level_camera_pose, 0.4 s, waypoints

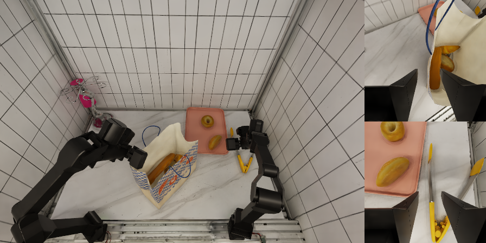R 320 794 515, -1 85 52, 100 -3 6, 38. L -186 598 359, 31 80 52, 87 -2 -49, 38. Camera 915, 1 76 65, 100 -1 0
R580699379499585552600497506038 L453649340531580552587498451038

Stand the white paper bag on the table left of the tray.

R573669371505573569600497496038 L454650339531580551587499450040
